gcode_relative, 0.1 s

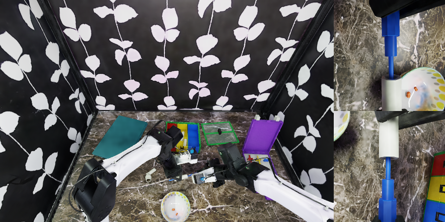R 253 -74 125, 27 63 -73, 85 20 49, 14. L 232 23 135, -23 -39 -89, -91 -25 34, 16. Camera -60 57 836, 70 2 -72, 2 -100 -1

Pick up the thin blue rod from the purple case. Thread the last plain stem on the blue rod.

T1 G91 G1 X0.0 Y0.0 Z0.0 A0.0 B0.0 C0.0 S0.0
T2 G91 G1 X-0.5 Y0.5 Z-0.1 A0.0 B0.0 C0.0 S14.4
